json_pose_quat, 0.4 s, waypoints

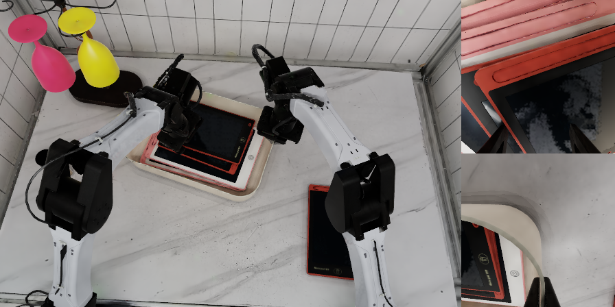R 440 -103 73, 2 7 -100, -28 -96 -7, 3. L 451 123 42, 21 -14 -97, 83 -50 25, 59. Camera 14 -3 877, 43 1 -90, 5 -100 1
{"right": {"position": [0.440, -0.103, 0.073], "rotation": [0.035, -0.989, 0.144, -0.005], "gripper": 0.003}, "left": {"position": [0.451, 0.123, 0.042], "rotation": [0.114, 0.864, 0.487, 0.057], "gripper": 0.059}}

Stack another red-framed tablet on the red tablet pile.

{"right": {"position": [0.432, -0.101, 0.072], "rotation": [0.037, -0.991, 0.128, 0.012], "gripper": 0.000}, "left": {"position": [0.476, 0.118, 0.038], "rotation": [0.118, 0.865, 0.481, 0.078], "gripper": 0.060}}
